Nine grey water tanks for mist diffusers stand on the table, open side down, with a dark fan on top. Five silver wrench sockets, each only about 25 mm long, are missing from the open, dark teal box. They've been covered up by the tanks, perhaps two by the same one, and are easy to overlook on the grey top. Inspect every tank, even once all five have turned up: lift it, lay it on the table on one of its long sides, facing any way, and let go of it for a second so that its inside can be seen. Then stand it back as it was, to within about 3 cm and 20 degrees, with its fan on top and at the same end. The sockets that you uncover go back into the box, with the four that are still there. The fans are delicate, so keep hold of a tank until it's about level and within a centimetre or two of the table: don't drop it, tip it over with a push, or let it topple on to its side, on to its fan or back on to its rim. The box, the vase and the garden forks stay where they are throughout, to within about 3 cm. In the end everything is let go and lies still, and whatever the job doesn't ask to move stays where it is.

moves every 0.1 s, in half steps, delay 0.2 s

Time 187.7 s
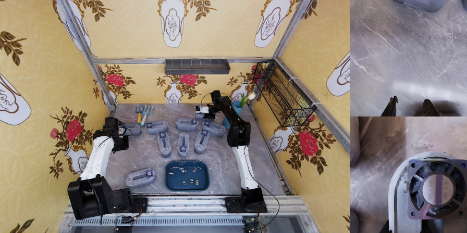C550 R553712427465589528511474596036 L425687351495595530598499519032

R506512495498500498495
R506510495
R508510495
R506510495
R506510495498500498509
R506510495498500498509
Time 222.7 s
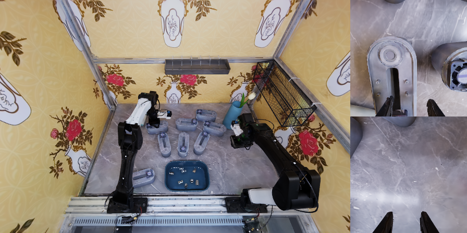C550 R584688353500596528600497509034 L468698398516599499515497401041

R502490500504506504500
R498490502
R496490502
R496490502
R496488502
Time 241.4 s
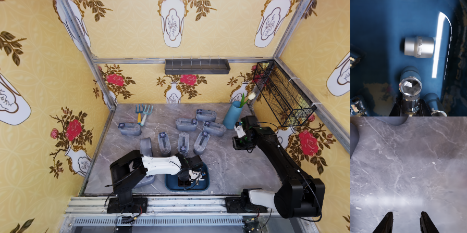C550 R585686352500595530600499504034 L513719312513599497502497400019

L511490509504500496490
L509488509504500496490
L507488509504498496490
L509488507504500496490
L509488507504500496490
L509488507
L507488505
L507488505
L507488505
L506490503
L506490503
L506490503
L504494504
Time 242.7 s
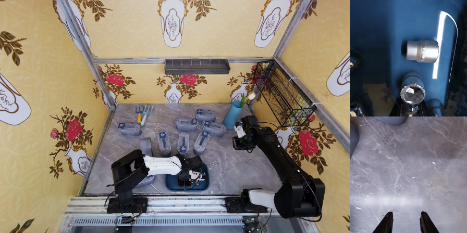C550 R585686352500595530600499504034 L514719313514599498502497400019

L502498502
hold
hold
L498500500500500500516
L498500500500500500516
L498500500500500500514
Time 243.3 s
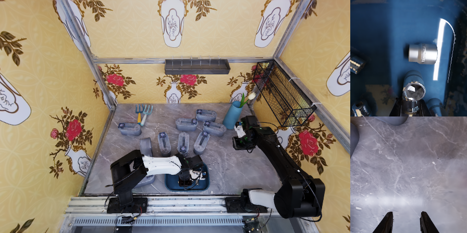C550 R585686352500595530600499504034 L514718313515599498502498400020

hold
hold
hold
L487482493496498504500
L477460488493498509500
L457430494484488506500
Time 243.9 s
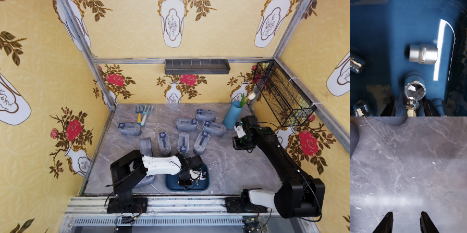C550 R585686352500595530600499504034 L514718313516599498502498400033

L444410504478476502500
L421402516465456495500
L412400521453444489500
L410410523446436483506
L420418522445434477506
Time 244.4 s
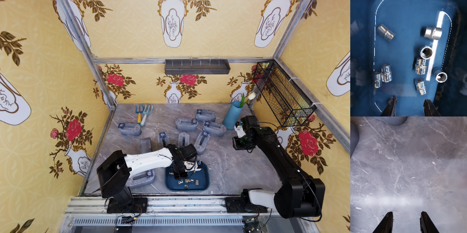C550 R585686352500595530600499504034 L505700320522597493522488403033

L431432517449436471500
L440438518450436467500
L442448522456436462500
L445456528458436458500
L445468530463436453500
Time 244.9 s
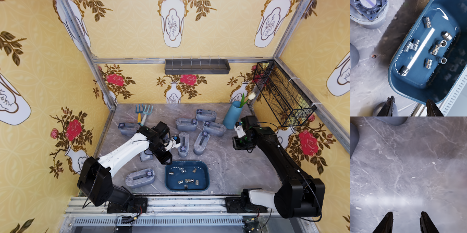C550 R585686352500595530600499504034 L486685333547587489562458433039

L445480528465436451500
L445490528469438447500
L446488538474438442500
L440486546482440440500
L439484552488440437500
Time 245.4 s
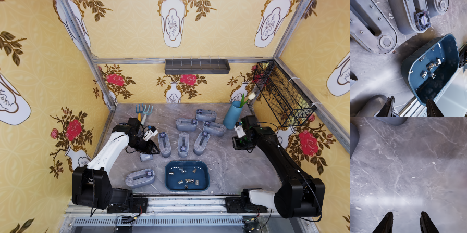C550 R585686352500595530600499504034 L471682341569572503570435471039

L430482559493442432500
L424484564497444430500
L407490576505450427500
L394496583515452428500
L409544572517464432500
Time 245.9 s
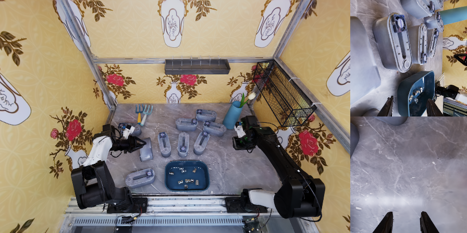C550 R585686352500595530600499504034 L448681356581543540546411503039

L429586553520474438500
L475610527513490450500
L503608510506500463500
L521570506508506477500
L526548503506508483500
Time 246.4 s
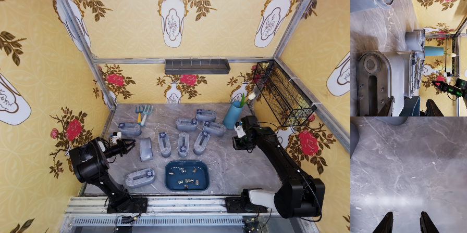C550 R585686352500595530600499504034 L437700363582520554519402508039

L528530497503508486500
L530524495498508484500
L523516492496506484500
L519510490496504484500
L517504488496504484500
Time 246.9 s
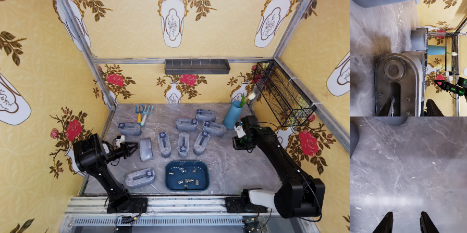C550 R585686352500595530600499504034 L439707364583518552518402505039

L517504488496504484500
L517504488496504484500
L517502490497504486500
L515500492497504488500
L510498495499502492500
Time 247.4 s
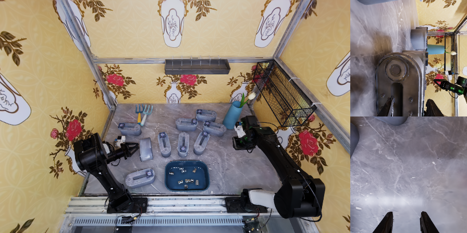C550 R585686352500595530600499504034 L440708364584515552515401506039

L506500495
hold
hold
hold
hold
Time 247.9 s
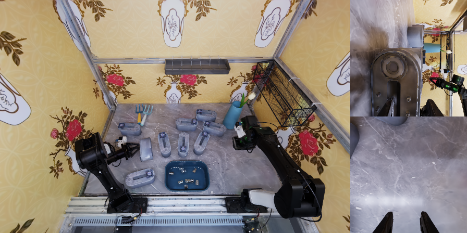C550 R585686352500595530600499504034 L441707363585512551511401506039

hold
L514502499498506500500
L530502497498510500500
L546502495498516500500
L550500495500518502500
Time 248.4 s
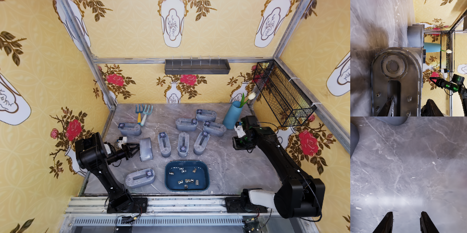C550 R585686352500595530600499504034 L443708363586512549511401506039

L544500496500516502500
L540500496500514502500
L530502499500512502500
L522500502500510502500
L511500505
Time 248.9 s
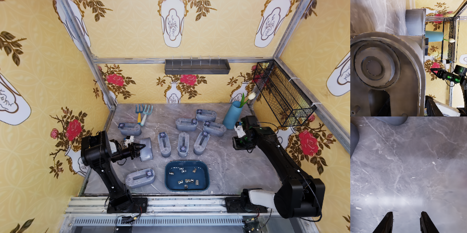C550 R585686352500595530600499504034 L453708361592512538511401505039

L503500506
L499500506502500502461
L499500506502500502461
L499502506500500504478
L498502504500500504477
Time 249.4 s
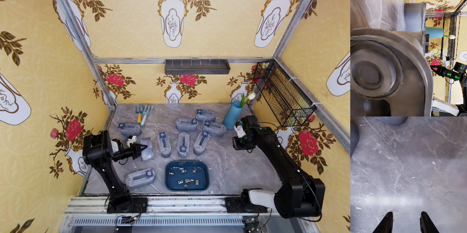C550 R585686352500595530600499504034 L454708361593511536510401505024

L498502504500500504477
L501482494493502507490
L504462483485502510490
L504416478493512535490
L501374472508520558490
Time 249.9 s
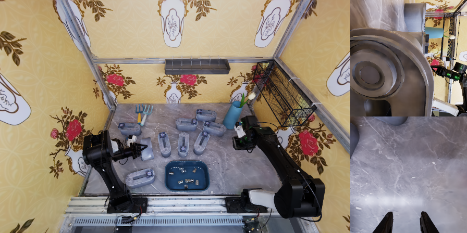C550 R585686352500595530600499504034 L454707361592514535512401508024

L498352484523532572490
L498360482528540576490
L506398495524548574490
L509430507519554572490
L515466527519560568490
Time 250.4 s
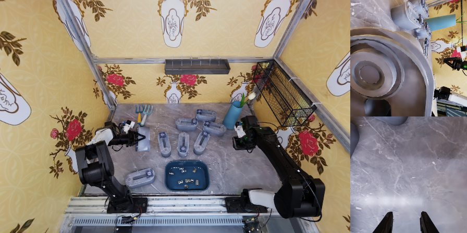C550 R585686352500595530600499504034 L454679365585545526550415483024

L515496545519564566490
L513516551517566565490
L511518553519568564490
L508520558525568564490
L506526560531570563490
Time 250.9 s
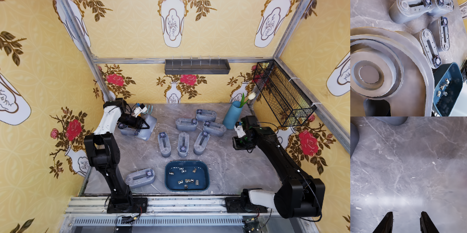C550 R585686352500595530600499504034 L460675379567574505565445447024

L500550558531570563490
L496572559531570563490
L493594553527568564490
L493602553526568562490
L495600553526560554490
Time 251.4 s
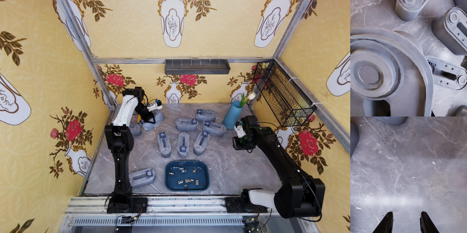C550 R585686352500595530600499504034 L466685393537593498546480414024

L498594557527552546490
L497578547521536532490
L495574533514522521490
L492562519507512511490
L489552511503506508490
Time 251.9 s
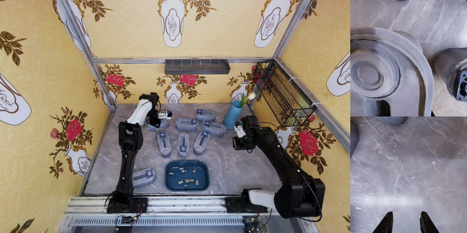C550 R585686352500595530600499504034 L470704399514599500520497402024

L487538507501502506490
L488530501
L488520499
L488514499
L488500505502502504514
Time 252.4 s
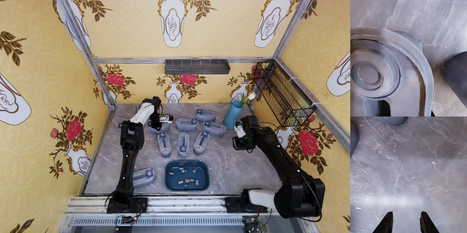C550 R585686352500595530600499504034 L469712398512599498518496402024

L488498503502502504512
L488498501500502504511
L488500503
L488500503
L490498503
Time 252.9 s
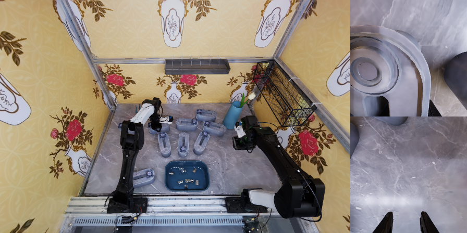C550 R585686352500595530600499504034 L469712399512599499517497402035

L487478491496498504500
L486458481490498505500
L487432487494494503500
L489418495498492500500
L471414475502470500500
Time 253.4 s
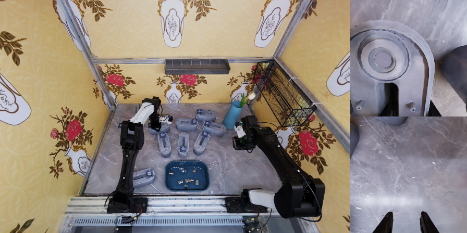C550 R585686352500595530600499504034 L468706399510600499517498401035

L451412451502450498500
L432408420502428498500
L426380421514414497500
L431378431521408494500
L437394436523406494500
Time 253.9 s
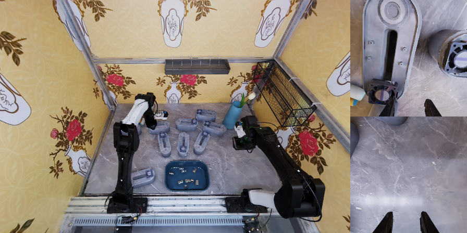C550 R585686352500595530600499504034 L458692389508600501543498410035

L437428436519406490500
L435454436517408490500
L433474434517408488500
L431480437521408488500
L431490439523408488500
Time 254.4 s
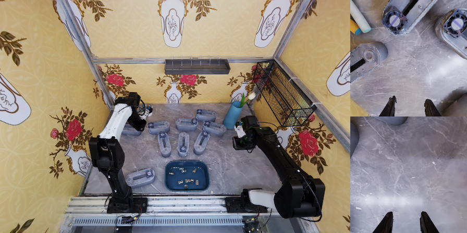C550 R585686352500595530600499504034 L444678373505599515584504446035

L432498441527410487500
L434518444525416489500
L438534448523424490500
L450536461519440492500
L461532472516452494500
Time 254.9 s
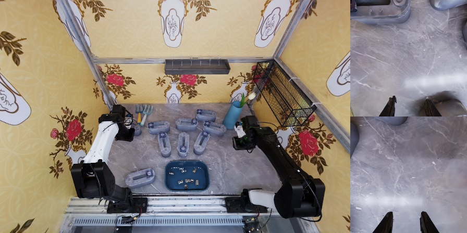C550 R585686352500595530600499504034 L431681356500597525600501495035

L474520485514468497500
L483512490512478499500
L490502497510486499500
L494496505510490501500
L497494506508494501500
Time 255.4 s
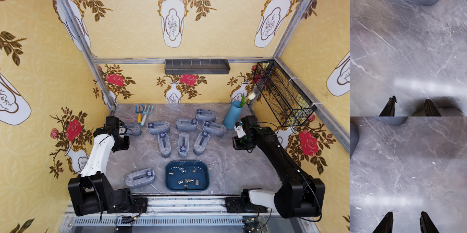C550 R585686352500595530600499504034 L426687350497596526599499515035

L497494506508494501500
L498496504506496501500
L498496504506496499500
L498496502506496499500
hold
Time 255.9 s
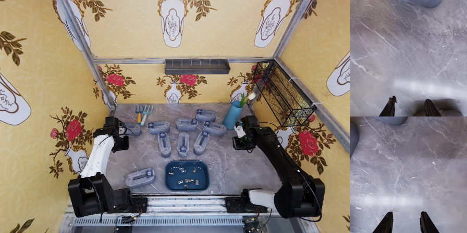C550 R585686352500595530600499504034 L426687351496596528599499517035

hold
hold
hold
hold
hold
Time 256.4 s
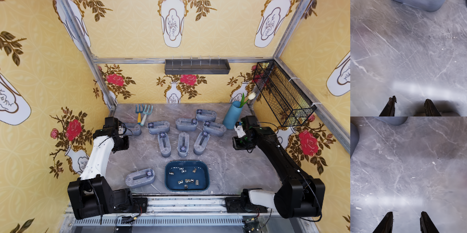C550 R585686352500595530600499504034 L425687351496595530598499518035

hold
hold
hold
hold
hold
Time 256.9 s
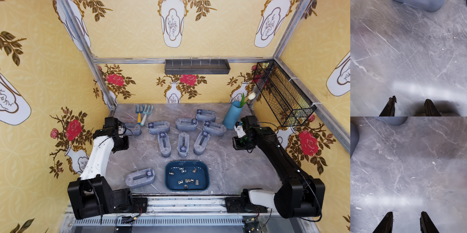C550 R585686352500595530600499504034 L425687351495595530598499518035

hold
hold
hold
hold
hold
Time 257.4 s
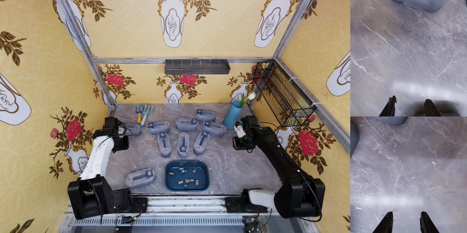C550 R585686352500595530600499504034 L425687351495595530598499518035

hold
hold
hold
hold
hold
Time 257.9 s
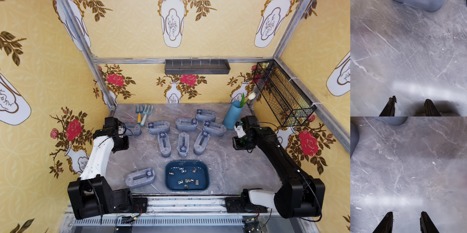C550 R585686352500595530600499504034 L425687351495595530598499518035

done
